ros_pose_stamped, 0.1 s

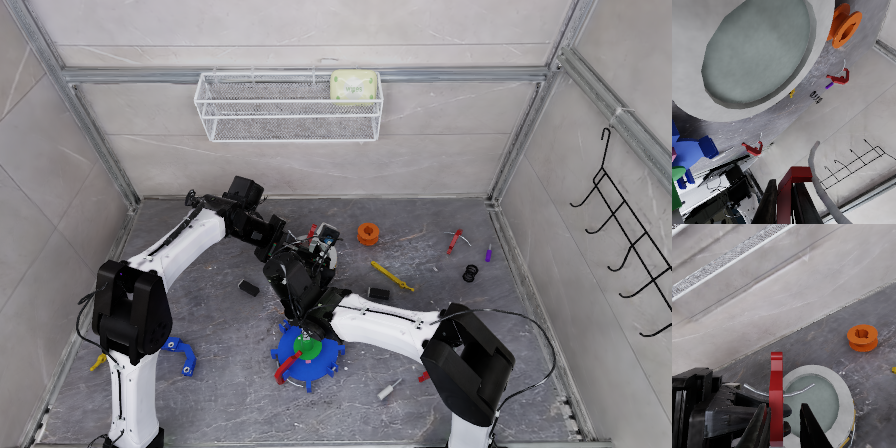R 386 -6 218, 96 -6 -27, -18 -88 -44, 22. L 417 22 165, 1 -79 -61, 66 -45 60, 8. Camera -120 -51 885, 65 -1 -76, -2 -100 0
right_pose: {position: {x: 0.3863, y: -0.0059, z: 0.2176}, orientation: {x: -0.768, y: 0.210, z: -0.592, w: 0.122}}
right_gripper: {position: 0.0218}
left_pose: {position: {x: 0.4170, y: 0.0223, z: 0.1653}, orientation: {x: 0.840, y: 0.320, z: -0.150, w: 0.413}}
left_gripper: {position: 0.0082}

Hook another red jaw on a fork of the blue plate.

right_pose: {position: {x: 0.4017, y: -0.0012, z: 0.2175}, orientation: {x: -0.766, y: 0.209, z: -0.596, w: 0.124}}
right_gripper: {position: 0.0231}
left_pose: {position: {x: 0.4170, y: 0.0223, z: 0.1625}, orientation: {x: 0.840, y: 0.321, z: -0.152, w: 0.410}}
left_gripper: {position: 0.0000}
